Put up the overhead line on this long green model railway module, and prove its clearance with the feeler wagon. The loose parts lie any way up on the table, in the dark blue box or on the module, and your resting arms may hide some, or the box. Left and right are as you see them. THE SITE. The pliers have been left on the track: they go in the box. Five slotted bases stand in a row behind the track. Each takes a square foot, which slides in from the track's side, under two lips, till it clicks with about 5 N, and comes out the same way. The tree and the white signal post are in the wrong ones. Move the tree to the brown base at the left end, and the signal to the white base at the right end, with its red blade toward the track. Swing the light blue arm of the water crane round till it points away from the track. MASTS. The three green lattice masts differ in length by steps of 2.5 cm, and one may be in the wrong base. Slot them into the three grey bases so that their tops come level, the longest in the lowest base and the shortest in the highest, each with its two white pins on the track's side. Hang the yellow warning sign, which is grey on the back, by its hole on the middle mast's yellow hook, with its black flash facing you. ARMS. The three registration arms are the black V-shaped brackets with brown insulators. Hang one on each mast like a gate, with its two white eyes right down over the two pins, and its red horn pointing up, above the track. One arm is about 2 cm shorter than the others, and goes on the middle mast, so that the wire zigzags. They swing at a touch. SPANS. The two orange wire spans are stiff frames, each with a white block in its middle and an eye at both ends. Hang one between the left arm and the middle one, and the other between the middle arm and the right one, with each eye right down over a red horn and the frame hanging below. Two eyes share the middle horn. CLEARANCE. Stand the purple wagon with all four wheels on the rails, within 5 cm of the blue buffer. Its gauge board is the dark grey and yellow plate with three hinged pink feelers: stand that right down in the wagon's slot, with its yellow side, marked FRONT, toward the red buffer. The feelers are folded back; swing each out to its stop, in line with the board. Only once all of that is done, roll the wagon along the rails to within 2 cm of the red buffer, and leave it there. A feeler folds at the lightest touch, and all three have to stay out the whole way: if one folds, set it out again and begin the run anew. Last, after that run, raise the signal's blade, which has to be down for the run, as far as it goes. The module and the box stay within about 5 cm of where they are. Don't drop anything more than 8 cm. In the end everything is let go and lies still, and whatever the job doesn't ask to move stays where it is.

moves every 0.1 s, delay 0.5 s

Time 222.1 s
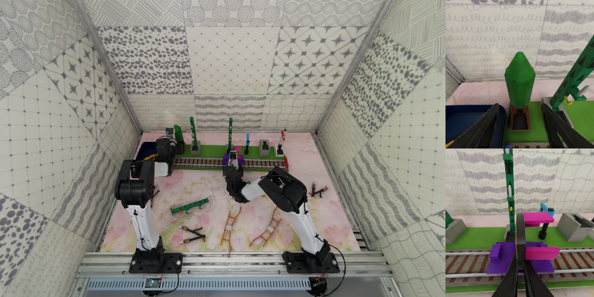C550 R519701400508517598600498492010 L440688426505526596600500495066

R498484499503500503491
R498494499
R498501499
R498501499
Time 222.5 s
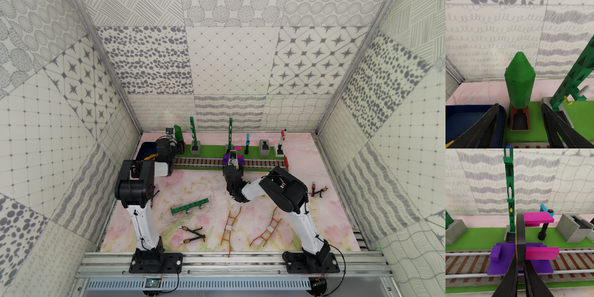C550 R519699400508517598600497492010 L440688426505526596600500495066

R499501499
hold
hold
hold
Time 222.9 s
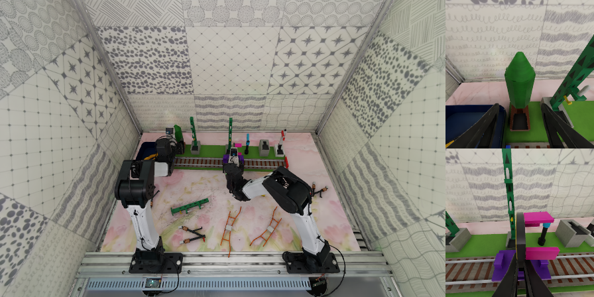C550 R519694400508514599600500492010 L440688426505526596600500495066

R500502500
R500503500
R500503500
R500503500
R500491497 L508494492501504501500
